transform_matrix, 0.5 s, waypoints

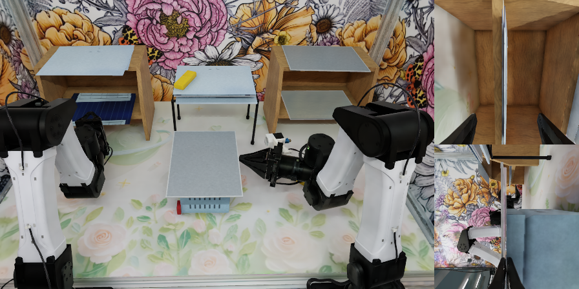R 305 -84 129, 29 96 -1, -1 -1 -100, 0. L 470 344 113, 97 24 -2, 1 1 100, 71. Camera -246 11 664, 75 -3 -66, -3 -100 2
right matrix: 0.957 -0.010 0.289 0.305 -0.289 -0.005 0.957 -0.084 -0.008 -1.000 -0.008 0.129; gripper: 0.000
left matrix: -0.239 0.015 0.971 0.470 0.971 0.007 0.239 0.344 -0.003 1.000 -0.016 0.113; gripper: 0.071

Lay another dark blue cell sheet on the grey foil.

right matrix: 0.958 0.005 0.287 0.306 -0.287 0.001 0.958 -0.084 0.004 -1.000 0.003 0.133
left gripper: 0.070
